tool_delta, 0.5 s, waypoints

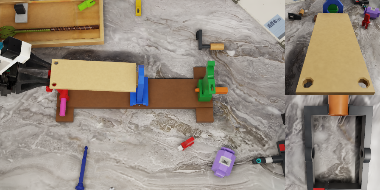R 359 763 176, 29 96 4, 9 1 -100, 93. L -185 724 328, 96 29 -1, -1 -1 -100, 28. Camera 834, 2 93 36, 100 -3 0

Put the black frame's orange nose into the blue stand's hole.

R534503536499501500501 L496498504500503499501
